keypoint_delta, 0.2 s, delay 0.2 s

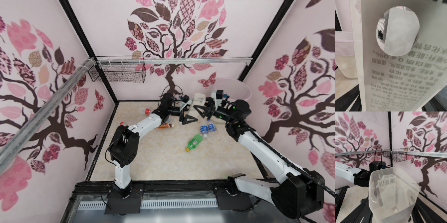R 161 414 403, -86 -7 50, 50 3 87, 60. L 158 505 401, 99 9 -12, -11 -15 -98, 89. Camera 799, 0 77 64, 100 0 0

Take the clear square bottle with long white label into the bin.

R553465509529520563520529507 L424520490518505531480545531
